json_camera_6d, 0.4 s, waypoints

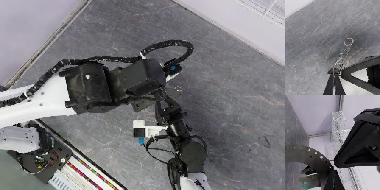R 46 -4 601, -43 -90 8, 17 -17 -97, 2. L 24 -26 583, 44 -12 89, 45 89 -10, 1. Camera 769, 0 -27 -96
{"right": {"position": [0.046, -0.004, 0.601], "rotation": [-0.889, 0.401, -0.221, 0.166, -0.167, -0.972], "gripper": 0.002}, "left": {"position": [0.024, -0.026, 0.583], "rotation": [0.777, -0.446, -0.445, 0.450, 0.887, -0.103], "gripper": 0.001}}

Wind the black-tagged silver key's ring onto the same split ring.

{"right": {"position": [0.045, 0.003, 0.622], "rotation": [-0.891, 0.387, -0.238, 0.158, -0.227, -0.961], "gripper": 0.000}, "left": {"position": [0.024, -0.022, 0.597], "rotation": [0.691, -0.428, -0.583, 0.433, 0.890, -0.141], "gripper": 0.000}}
